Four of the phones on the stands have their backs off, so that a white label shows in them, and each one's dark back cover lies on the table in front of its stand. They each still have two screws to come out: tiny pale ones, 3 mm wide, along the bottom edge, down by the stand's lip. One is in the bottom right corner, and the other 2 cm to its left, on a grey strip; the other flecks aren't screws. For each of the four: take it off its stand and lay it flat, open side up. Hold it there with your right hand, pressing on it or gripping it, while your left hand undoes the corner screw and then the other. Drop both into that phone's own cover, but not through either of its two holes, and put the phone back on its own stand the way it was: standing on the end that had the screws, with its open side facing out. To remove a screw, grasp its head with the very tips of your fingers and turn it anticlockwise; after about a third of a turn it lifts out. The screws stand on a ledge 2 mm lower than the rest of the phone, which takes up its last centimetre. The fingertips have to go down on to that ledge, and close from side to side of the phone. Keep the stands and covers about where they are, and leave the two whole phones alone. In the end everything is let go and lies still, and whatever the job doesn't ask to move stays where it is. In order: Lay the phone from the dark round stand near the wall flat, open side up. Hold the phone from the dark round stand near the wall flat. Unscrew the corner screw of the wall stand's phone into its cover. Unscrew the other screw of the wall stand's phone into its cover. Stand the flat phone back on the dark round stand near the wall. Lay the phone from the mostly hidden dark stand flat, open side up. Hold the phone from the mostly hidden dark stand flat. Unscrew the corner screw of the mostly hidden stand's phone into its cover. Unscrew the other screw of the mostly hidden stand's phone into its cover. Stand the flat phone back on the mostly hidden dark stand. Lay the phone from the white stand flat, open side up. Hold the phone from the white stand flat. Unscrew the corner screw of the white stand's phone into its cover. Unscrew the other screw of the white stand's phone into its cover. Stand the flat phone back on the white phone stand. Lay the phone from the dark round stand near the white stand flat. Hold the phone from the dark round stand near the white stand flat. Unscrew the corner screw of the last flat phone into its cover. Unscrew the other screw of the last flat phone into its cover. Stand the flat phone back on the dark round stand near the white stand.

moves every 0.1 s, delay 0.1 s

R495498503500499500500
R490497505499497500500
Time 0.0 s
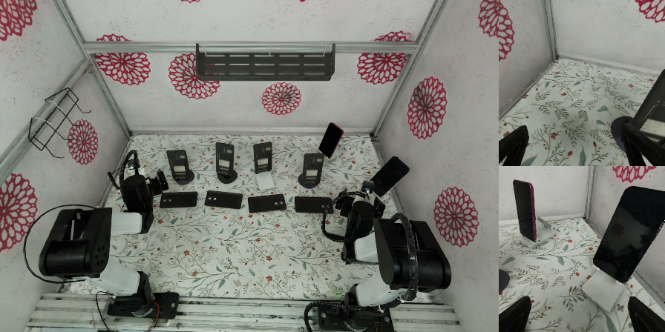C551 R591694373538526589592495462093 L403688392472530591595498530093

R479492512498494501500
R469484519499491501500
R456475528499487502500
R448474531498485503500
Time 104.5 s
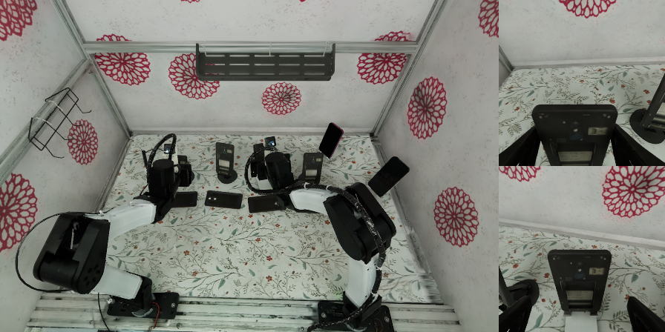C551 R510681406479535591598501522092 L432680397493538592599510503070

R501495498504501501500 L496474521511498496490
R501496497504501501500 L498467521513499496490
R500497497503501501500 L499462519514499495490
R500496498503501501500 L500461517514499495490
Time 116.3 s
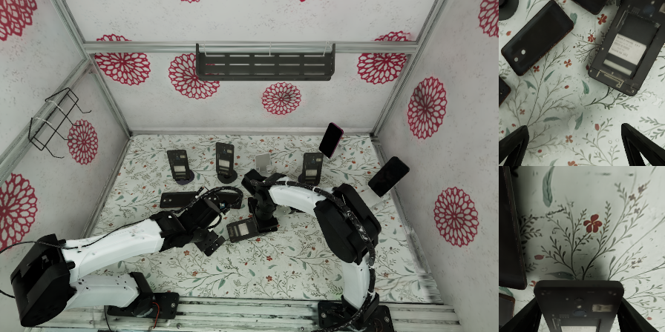C551 R504712353485599502530507405070 L464701343517588545568523430093

R512518485493502495490 L498501498
R513517484492502494490 L499501499
R513515484492502494490
R513513484493501494490
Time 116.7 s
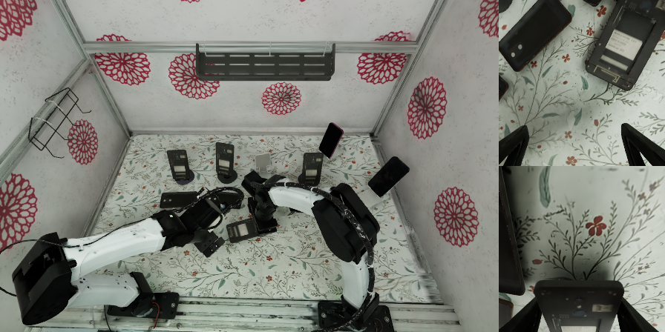C551 R503714353484599503530508405070 L463701342515589543567523429093

R513512484493501494490
R513512484493501494490
R513512484492501494490
R512511485493501494490
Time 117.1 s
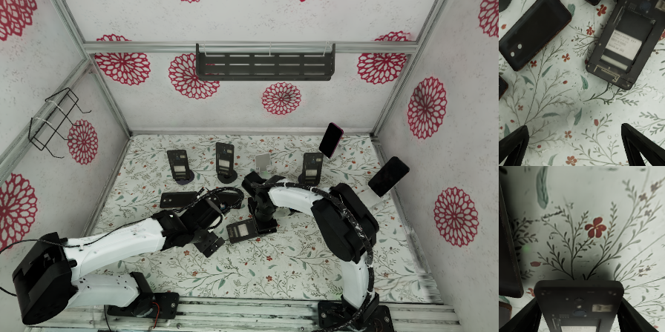C551 R504715353484599502530507405070 L463701342514589543567523429093

R510508488494501496490
R507504491496501497490
R503501496
hold
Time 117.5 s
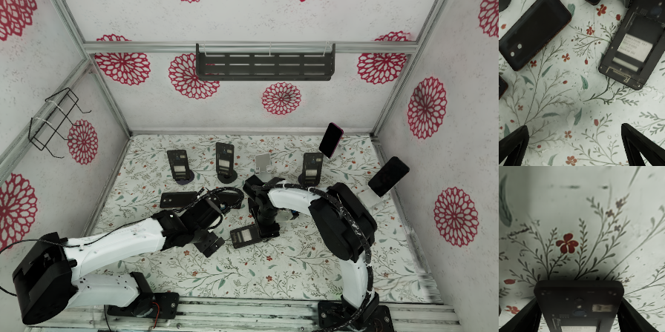C551 R507718349489599497529500404070 L463701342514589543567523429093

hold
R499499501
R498499501
R498499502
R498499502
R498498502
R498498502
R498498502
R499498502
R499498501
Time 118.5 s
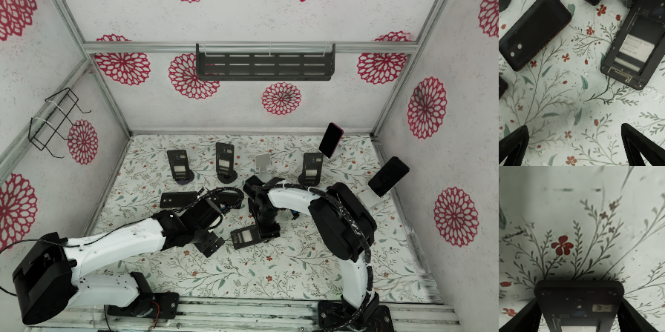C551 R507718349489599496529499404070 L463701342514589543567523429093

hold
hold
R500499501501500501517 L500500500500500500460
R500499501501500501517 L500500500500500500460
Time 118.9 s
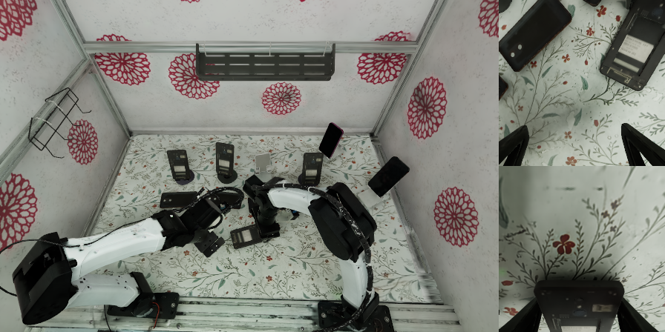C551 R507718349489599496529500404070 L463701342515589543567523429083

R499499500501500501515 L500500500500500500460
R500499500 L499500500500500500460
R500499501 L500500500500500500466
L500500500500500500486
